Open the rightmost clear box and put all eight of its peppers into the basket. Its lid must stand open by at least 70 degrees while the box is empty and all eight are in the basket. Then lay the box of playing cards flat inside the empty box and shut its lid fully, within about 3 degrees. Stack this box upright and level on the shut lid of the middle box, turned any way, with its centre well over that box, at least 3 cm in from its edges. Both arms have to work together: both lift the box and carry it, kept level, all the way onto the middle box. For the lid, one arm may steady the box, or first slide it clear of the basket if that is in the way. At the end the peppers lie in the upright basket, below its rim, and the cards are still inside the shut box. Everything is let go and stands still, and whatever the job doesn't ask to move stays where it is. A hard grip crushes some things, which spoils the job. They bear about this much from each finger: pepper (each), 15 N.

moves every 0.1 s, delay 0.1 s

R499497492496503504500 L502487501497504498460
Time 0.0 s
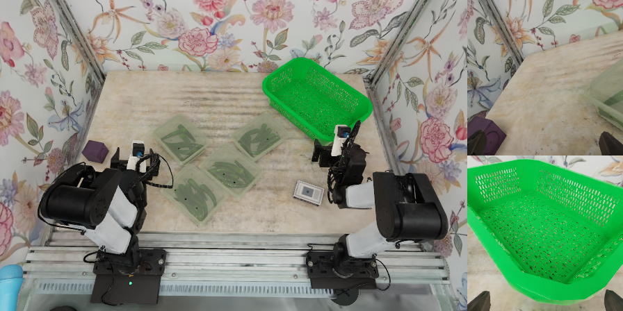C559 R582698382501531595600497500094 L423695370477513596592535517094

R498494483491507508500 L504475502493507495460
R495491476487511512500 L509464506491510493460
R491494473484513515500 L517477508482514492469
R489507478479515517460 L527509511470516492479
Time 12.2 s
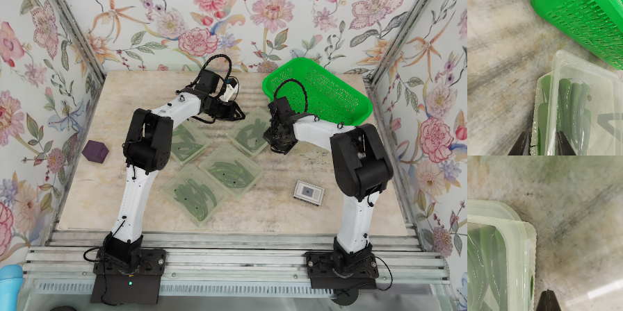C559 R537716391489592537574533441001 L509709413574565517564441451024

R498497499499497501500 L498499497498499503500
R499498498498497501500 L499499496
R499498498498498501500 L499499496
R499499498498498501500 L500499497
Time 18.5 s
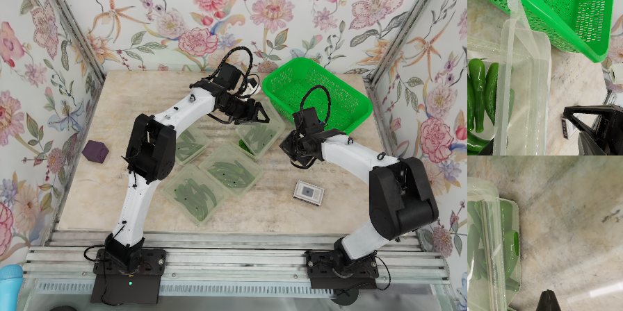C559 R548704374481587545573543447001 L526691393577563499558429460059

R541505444488500493500 L506462513508498492500
R539506446488499493500 L507459513508498491531
R536509446487499493500 L508457513508497491531
R527513454486499494500 L509457513508496491516
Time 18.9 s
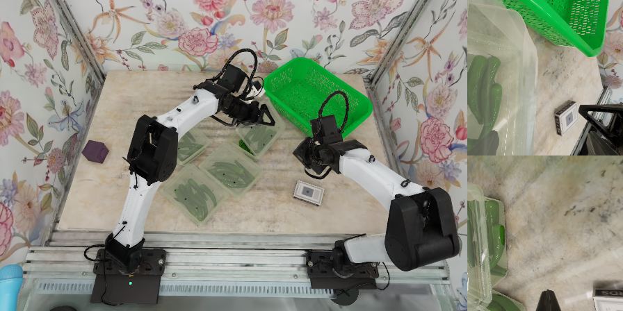C559 R557699366482586547573544447001 L529690390578563496557428461081

R519516462486499494500 L509457513508496490500
R514519469486499494500 L510458514508496490500
R513519471487499494500 L510460514507495489500
R513518472487500494500 L510462514507495490500
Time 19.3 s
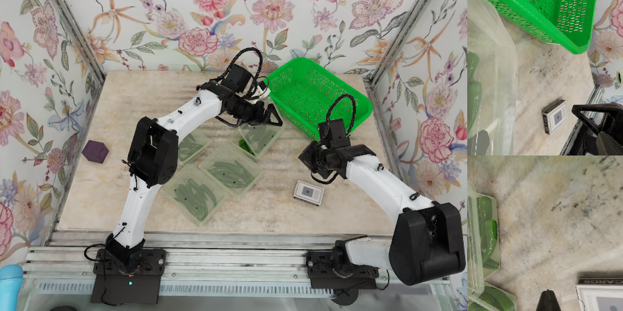C559 R559698362482587546573543448001 L533686386579561495555426462089

R513518472487500495500 L510464513506495490500
R512515475488501495500 L511466511506496489500
R510511480491501496500 L512468510505496488500
R506507485493500497500 L514471509504495487500
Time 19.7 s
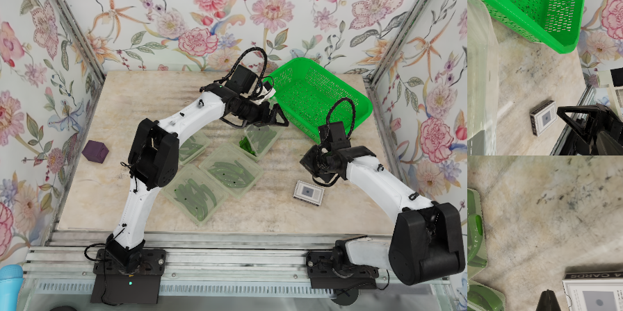C559 R561701358484590541575538446001 L537683383581558494553423464089

R504504489495500498500 L516471509503495486500
R503503493497500499500 L518473508503495485500
R502501497 L519474508502495483500
L520478508502495483500
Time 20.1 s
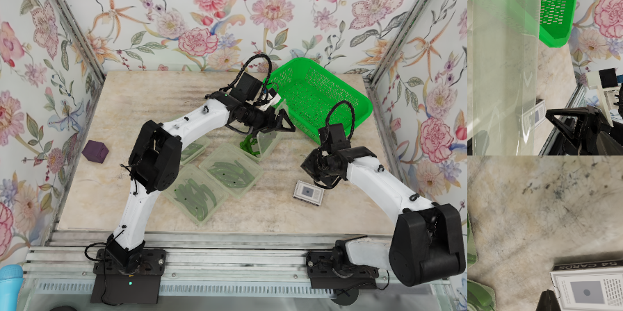C559 R562703355485592536575534444001 L542684377584554491550418470089

L521482507503495483500
L521491507505495485500
L521497508507495487500
L518500512508495488500
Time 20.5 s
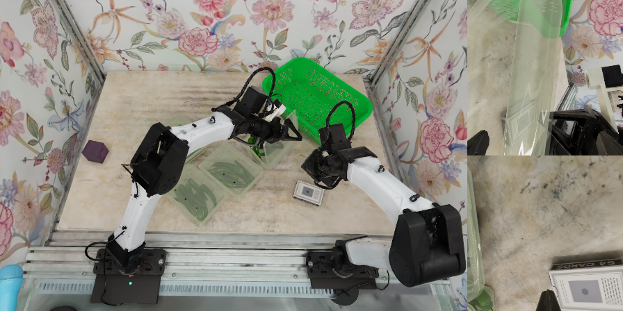C559 R562703355485592536575534444001 L548689371587548489545414476089

L515504518510495489500
L503491524509494491500
L493481525508494494500
L486471524507494495500
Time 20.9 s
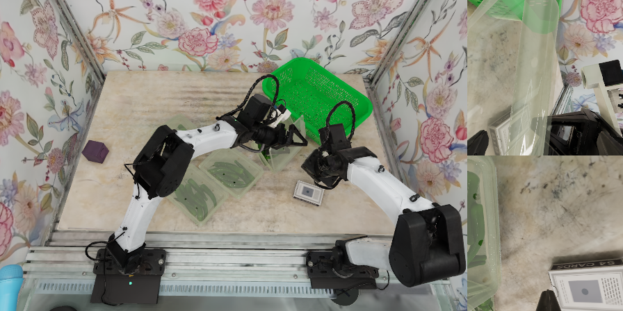C559 R562703355485592536575534444001 L552690369590543489539412474090

L480461524506494496500
L470460523509495499500
L462460525514494500500
L453465524517494503500
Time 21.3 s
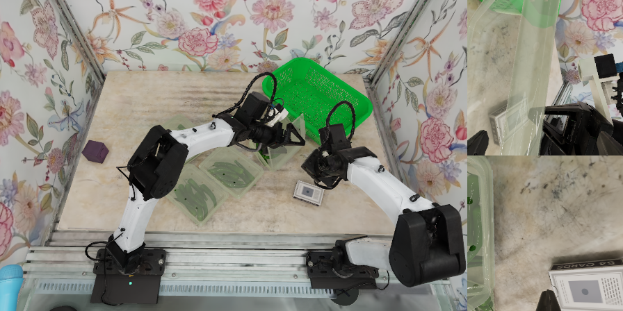C559 R562703355485592536575534444001 L548686367588545489542413475090

L450473522518494506500
L449477522519494508500
L448480523519494509500
L447482523519494509500
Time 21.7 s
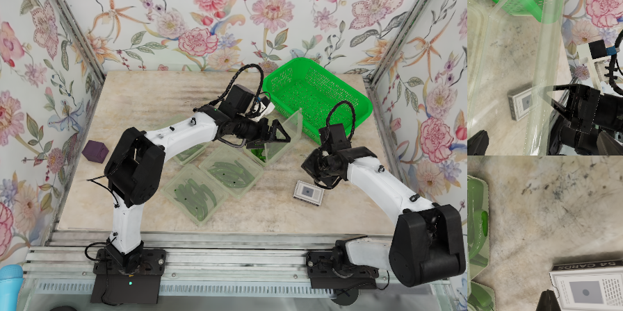C559 R562703355485592536575534444001 L535680367585553494549419467090

L447482523520494510500
L447482522520495510500
L447482522520495510500
L446482522520495511500
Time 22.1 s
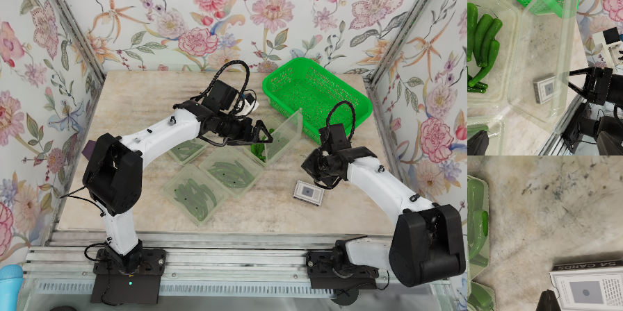C559 R562703355485592536575535444001 L519677366577563502558430458090

L446483522520494511500
L446483521519494511500
L445484520519494512500
L445484521519495512500
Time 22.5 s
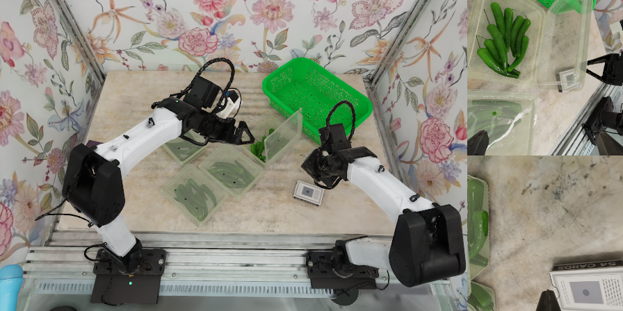C559 R562703355485592536575535444001 L506675366570570510565441453090

L445485520519495512500
L445485520519495512500
L444486519519495512500
L444485519519495513500
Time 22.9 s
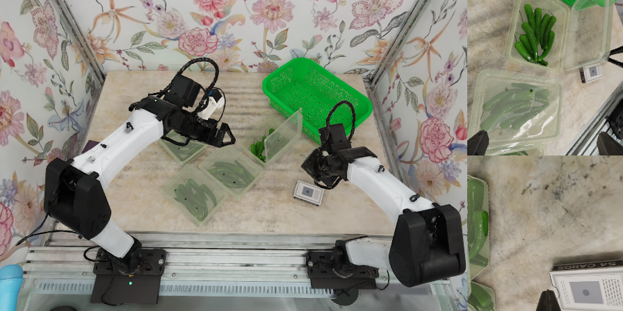C559 R562703355485592536575535444001 L490673365561577519573456447090

L444485519519495513500
L459487520516495510500
L461488519516495509500
L463489519515496508500
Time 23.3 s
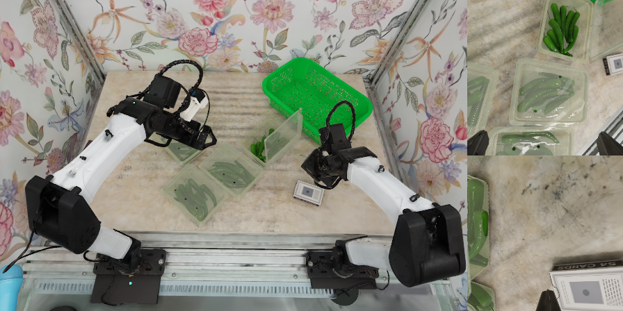C559 R562703355485592536575535444001 L479671365553580527577468444090

L461488519515495508500
L469486521514495506500
L474486520513496505500
L475488520512495505500
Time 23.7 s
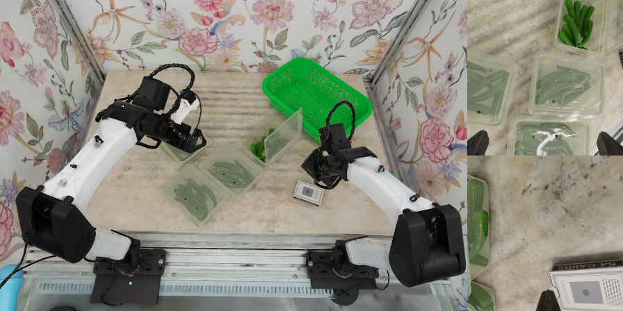C559 R562703355485592536575535444001 L472671364548582531578476443090

L474488520512495505500
L475487520512495504500
L477486520512495504500
L478487520511495503500
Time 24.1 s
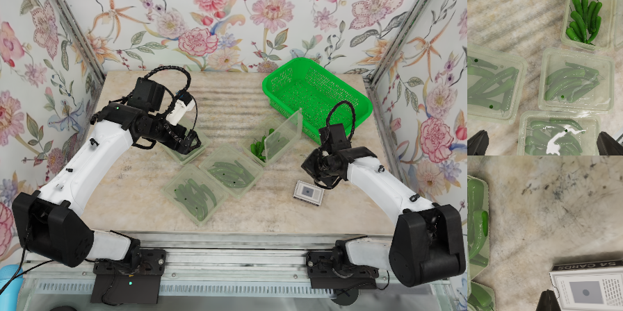C559 R562703355485592536575535444001 L468671364545583534579481442090

L478487520511495503500
L478487520511495503500
L481487520510495503500
L484487520510495502500
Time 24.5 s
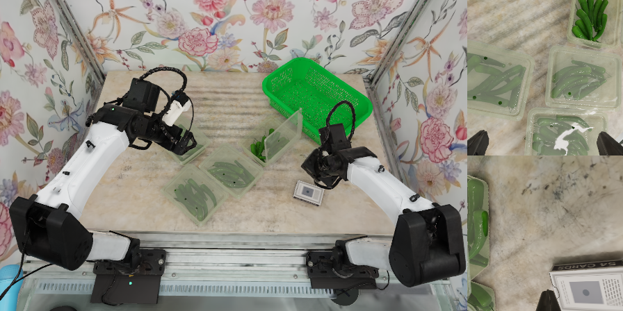C559 R562703355485592536575535444001 L465671364543583536579484441090

L486487520509495501500
L486487521509494501500
L487487521509494501500
L487487520509494501500
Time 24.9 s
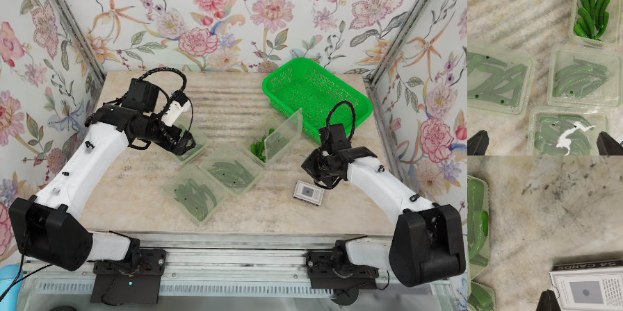C559 R562703355485592536575535444001 L464671364542583536580485441090

L490487519509495500500
L495487515508497499500
L499489511506499499500
L500492507504500499500
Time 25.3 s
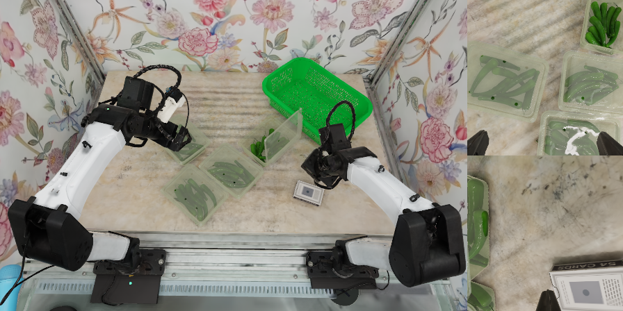C559 R562703355485592536575535444001 L461669368540581543582489444090

L501494504
L501497502
hold
hold
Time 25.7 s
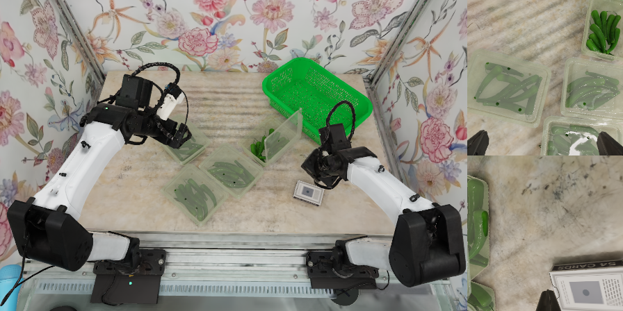C559 R562703355485592536575535444001 L462668369540580545582490444090

hold
hold
L512502504499501501460
L523504509499502501460
L533510515499502502460
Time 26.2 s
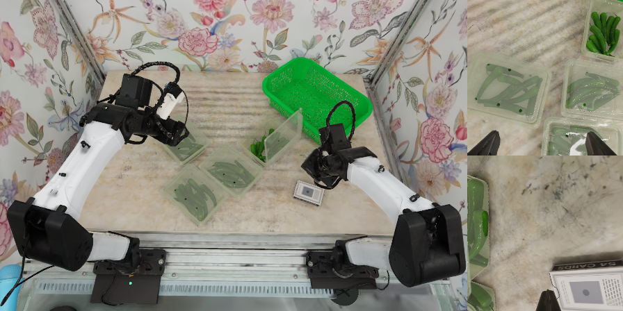C559 R562703355485592536575535444001 L463667370540579545582491443061

L538518518498502502460
L537522519498500502464
L536522520499499502483
L536522521500499502500
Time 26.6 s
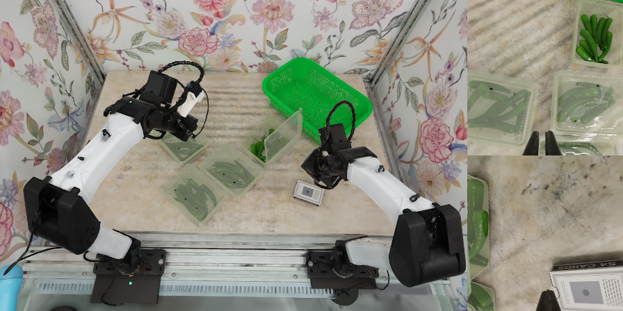C559 R562703355485592536575535444001 L474671374541581542579492439004

L536523521500499502500
L535525521500499502500
L535526520500499501500
L535527520500500501500
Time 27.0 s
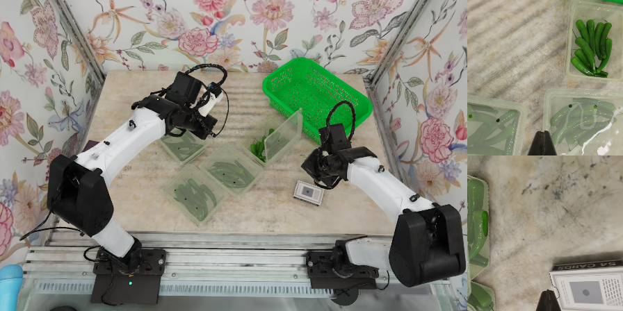C559 R562703355485592536575535444001 L486677379540582542577494437001

L535528519500500501500
L536528519500500502500
L536529518500500502500
L536529518500500502500
